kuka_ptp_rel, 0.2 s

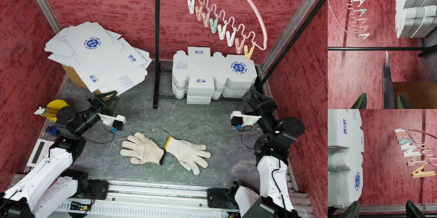R joints -26 56 25 33 -48 -87, 324 -323 271, 93 37 0, 0 0 100, 54. L joints -7 52 20 32 29 90, 303 181 253, 80 -60 0, 1 1 -100, 37. Camera -88 -23 853, 50 2 -86, 6 -100 1

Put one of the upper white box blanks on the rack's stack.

R: GRIP(53.9)
L: PTP_REL {A1 0.69, A2 0.49, A3 1.33, A4 -1.07, A5 1.19, A6 -0.11}
L: GRIP(0.0)
